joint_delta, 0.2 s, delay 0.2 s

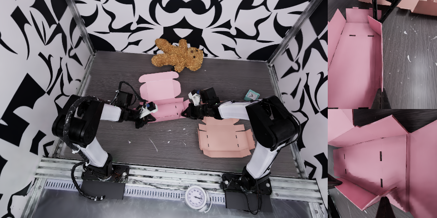R joints 29 108 51 1 -31 33, 315 -29 24, 16 68 -71, 16 -73 -66, 0. L joints -12 96 32 4 48 51, 269 123 31, 17 -79 -59, -97 -24 4, 1. Camera -120 46 840, 49 3 -87, 8 -100 1

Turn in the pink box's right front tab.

R517519539493511519500 L500500500500500500499
